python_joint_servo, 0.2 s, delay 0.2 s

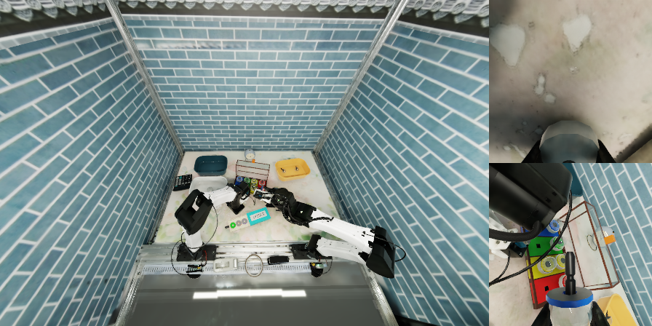R joints 52 64 41 -5 19 -41, 264 -56 203, 76 46 -45, 63 -36 69, 31. L joints -41 104 62 -48 0 5, 229 105 14, 0 0 -100, -72 -70 0, 40. Camera -107 61 891, 63 -1 -77, -1 -100 1
right.servo_j([0.901, 1.119, 0.716, -0.090, 0.324, -0.719])
right.gripper.move(0.031)
left.servo_j([-0.713, 1.818, 1.081, -0.837, 0.006, 0.082])
left.gripper.move(0.040)

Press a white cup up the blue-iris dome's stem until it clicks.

right.servo_j([0.865, 1.097, 0.673, -0.021, 0.255, -0.786])
right.gripper.move(0.019)
left.servo_j([-0.711, 1.803, 1.115, -0.886, 0.006, 0.083])
left.gripper.move(0.032)
